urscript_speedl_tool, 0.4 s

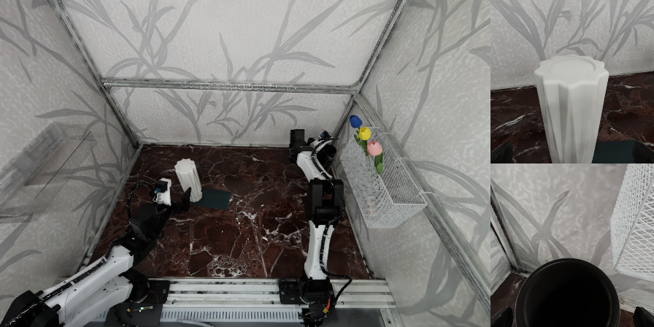R 391 669 613, 91 29 29, 31 -2 -95, 93. L -243 656 404, 22 12 97, 97 0 -23, 93. Camera 865, 2 78 63, 100 -3 0

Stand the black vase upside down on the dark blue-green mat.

speedl(in_tool([0.002, 0.000, 0.010, 0.00, 0.00, -0.01]), a=5) # right
rq_move(1) # right
speedl(in_tool([0.000, 0.000, 0.000, 0.00, 0.00, 0.00]), a=5) # left
rq_move(0) # left
